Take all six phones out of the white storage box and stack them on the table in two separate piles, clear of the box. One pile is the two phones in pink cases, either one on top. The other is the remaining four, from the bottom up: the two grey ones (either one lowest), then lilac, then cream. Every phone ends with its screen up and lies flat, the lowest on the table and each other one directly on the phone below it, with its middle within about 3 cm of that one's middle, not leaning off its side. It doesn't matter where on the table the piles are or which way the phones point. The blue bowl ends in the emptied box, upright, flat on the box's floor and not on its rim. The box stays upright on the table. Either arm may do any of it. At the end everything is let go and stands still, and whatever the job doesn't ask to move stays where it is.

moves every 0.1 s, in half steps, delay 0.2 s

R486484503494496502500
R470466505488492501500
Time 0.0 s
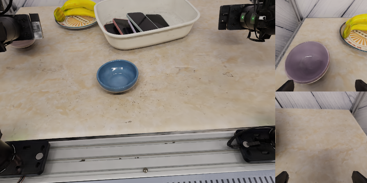C550 R575580398511545589599491492087 L405578385475544586597508524087

R441456513480484503500
R413446522478478505500
R395468519466472506500
R394496507452470506500
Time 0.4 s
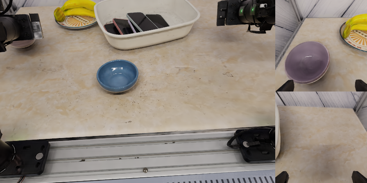C550 R567573401504551586600492500087 L405579385475544586597508524087

R388514503444468505500
R378528500438466505500
R366534497436464505500
R360532495436464505500
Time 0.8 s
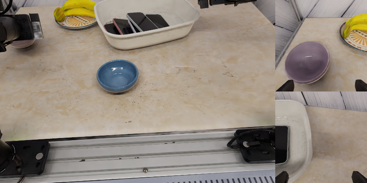C550 R551569406491566575599495516087 L405579385475544586597508524087

R366528491438464505500
R375526486438466505500
R389528481438466505500
R399528477436464505500
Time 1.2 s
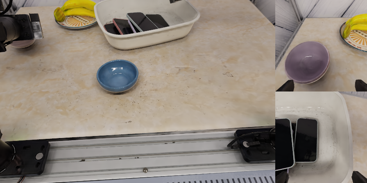C550 R529571411477582553594504534087 L405579385475544586597508524087

R395542479448472503500
R387552480460480500500
R417548468472486499500
R454530468480492499500
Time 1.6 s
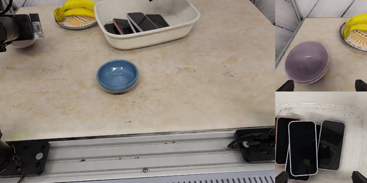C550 R510576415469590530588515545087 L405579385475544586597508524087

R491510474486498499500
R502498490492502502500
R502496496
R502494498
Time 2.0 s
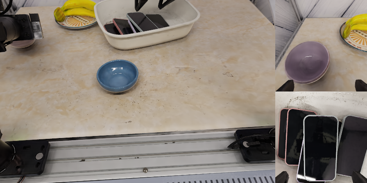C550 R505579411469592524587517547087 L405579385475544586597508524087

R502496498
hold
R500504498
hold
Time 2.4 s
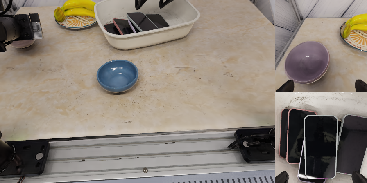C550 R505578411468592523587518546087 L405579385475544586597508524087

hold
hold
R500504500
hold
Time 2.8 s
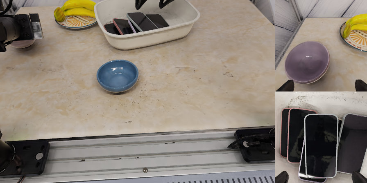C550 R505578411468592523587519546087 L405579385475544586597508524087

hold
hold
R492522506502500496500
R485542511
R479560517502500494500
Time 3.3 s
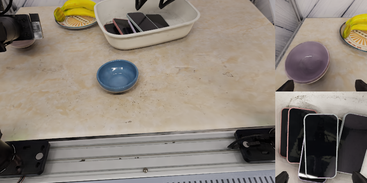C550 R505579411468592522587519546087 L405579385475544586597508524087

R477568523504502492500
R477558519504500492500
R475540517508500494500
R479524513510500496500
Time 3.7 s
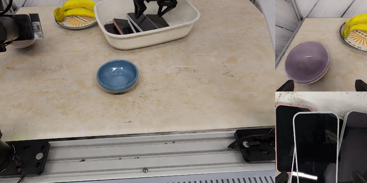C550 R504590413471594520588517545087 L405579385475544586597508524087

R483518511510500498500
R488516507508500498500
R492524500
R494524496
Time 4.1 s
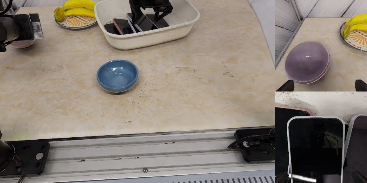C550 R502592415471593523588516545087 L405579385475544586597508524087

R496520494
R496516494
R496514492
R496514492
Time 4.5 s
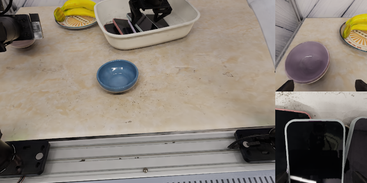C550 R501594415470593523588516545087 L405579385475544586597508524087

R496514492
R498510494
R498506498
hold
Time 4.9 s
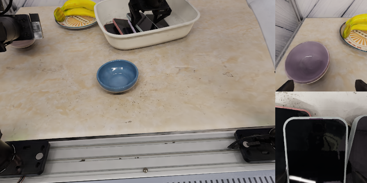C550 R501595414472593523588515546087 L405579385475544586597508524087

hold
R500502498500500500473
R500502498500500500473
R504502498500500498485
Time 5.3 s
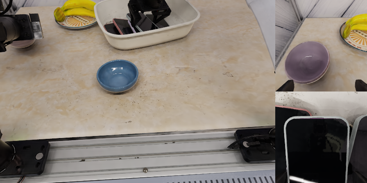C550 R500595414471593524587515546076 L405579385475544586597508524087

R506502498500500498487
R506502498500500498487
R506502498500500498487
R508478498
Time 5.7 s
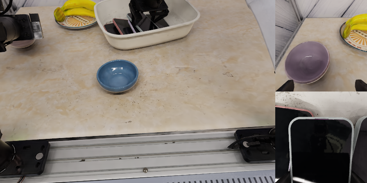C550 R500595414471593524587515546074 L405579385475544586597508524087

R512454497
R525414479498502496490
R536376466500504494490
R555352439502504494490
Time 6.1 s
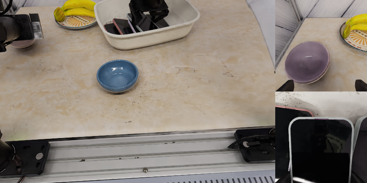C550 R502595412475594522588513545074 L405579385475544586597508524087

R570334423508504498490
R585350408512504501490
R593380396510502500490
R599422393508502498490
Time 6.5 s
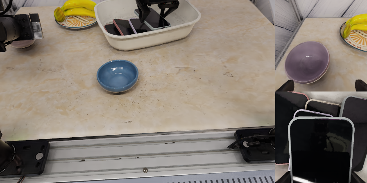C550 R511581401480595522590509544074 L405579385475544586597508524087

R601448407510504500490
R596464415514504501490
R592468420518502503490
R584482428520502503490
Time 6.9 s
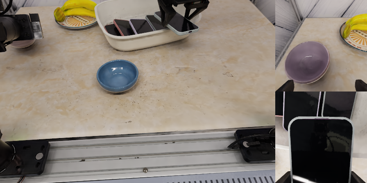C550 R531578377486597518591505541074 L405579385475544586597508524087

R579498434522502503490
R554532461520500503490
R531558485518500505490
R505562516520500507490
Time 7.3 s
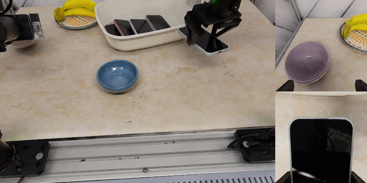C550 R544583362490598519592502539074 L405579385475544586597508524087

R490554536522500507490
R484536547522500509490
R481524551522500509490
R482510545520500509490
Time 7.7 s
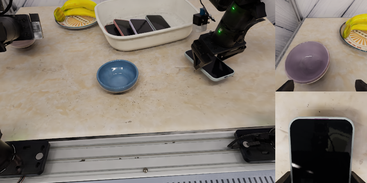C550 R547598358492598519592500539074 L405579385475544586597508524087

R482502541518500509490
R484490535516498509490
R486484533514500509490
R487478529512500509490
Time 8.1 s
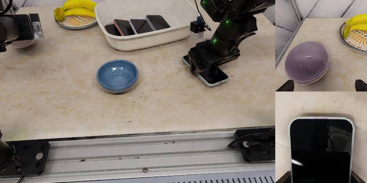C550 R547603360491597523592499539074 L405579385475544586597508524087

R487478529512498509490
R487480527512498509490
R487480525510498506490
R489482521508500506490
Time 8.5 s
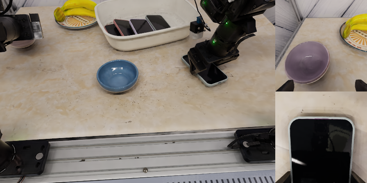C550 R546603362490596525592499540074 L405579385475544586597508524087

R493482516506500504490
R493484514504500504490
R493484514
R492488510
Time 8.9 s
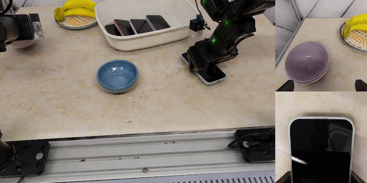C550 R546602363490596526592499539074 L405579385475544586597508524087

R496492502
R498498496
R500498496
hold
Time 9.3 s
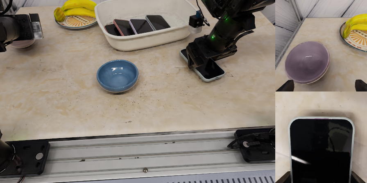C550 R545601364488595527592500540074 L405579385475544586597508524087

hold
hold
hold
hold
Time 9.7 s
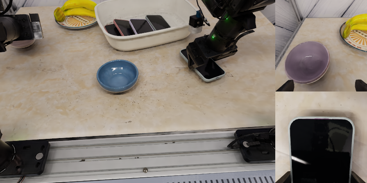C550 R545601364488596527592500540074 L405579385475544586597508524087

hold
R500510500
R500520500
R500522500
R500524498
R502526494498500498514
R505528488496500498513
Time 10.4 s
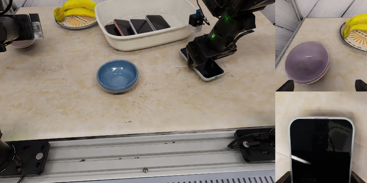C550 R545600365487595529592500540074 L405579385475544586597508524087

R505526488494500498511
R507528482492500496500
R509530480490500496500
R507528480492500496500
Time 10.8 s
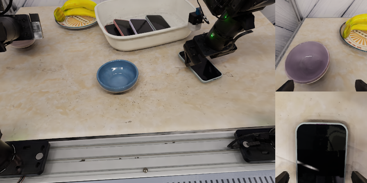C550 R544600367486594531592500540086 L405579385475544586597508524087

R507492484494500498500
R504456492
R491414526502502504500
R477380561508504508500
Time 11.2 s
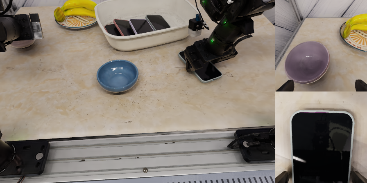C550 R546603363489596526592500540086 L405579385475544586597508524087

R463376598509506512500
R461394610505508514500
R460426612499508512500
R458446612495510512500
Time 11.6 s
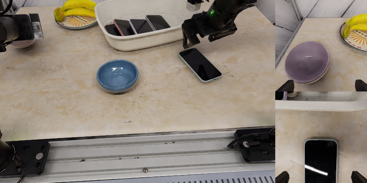C550 R540583379483592535592502539086 L405579385475544586597508524087

R456452616495508514500
R452452624499510514500
R448468630501510516500
R446486629501510516500
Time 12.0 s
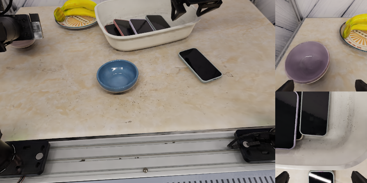C550 R531575404478590537593508535086 L405579385475544586597508524087

R444520623499510516500
R442544619499510514500
R445576603499510514500
R445596591501508514500
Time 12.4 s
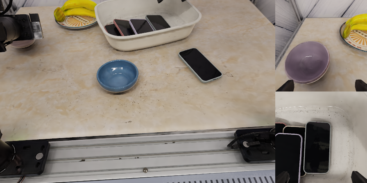C550 R522578423474588540594513532086 L405579385475544586597508524087

R461568556502506510500
R474526535504504508500
R485482521508502508500
R485460521512502509500
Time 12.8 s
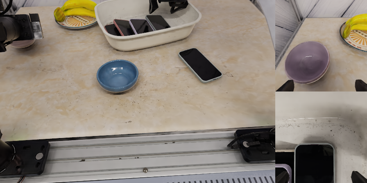C550 R518595432474589537595516528086 L405579385475544586597508524087

R485464517510502508500
R489468513508502506500
R489470511508500504500
R492476510506500504500
